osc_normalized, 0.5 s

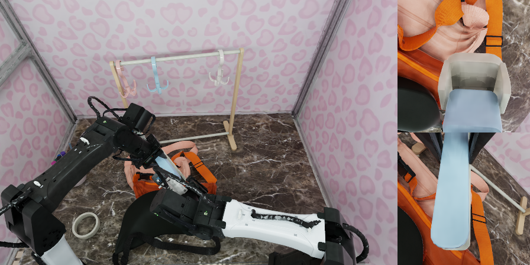R 220 -24 228, 81 16 -57, 50 -71 51, 63. L 326 61 220, 19 -42 -89, 51 -73 46, 30. Camera -111 -68 871, 65 -1 -76, -2 -100 -1

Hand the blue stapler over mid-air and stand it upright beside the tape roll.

[0.001, -0.371, 0.073, 0.202, 0.200, -0.140, -0.38, -0.245, 0.714, -0.115, 0.440, -0.062, -0.210, 0.60]
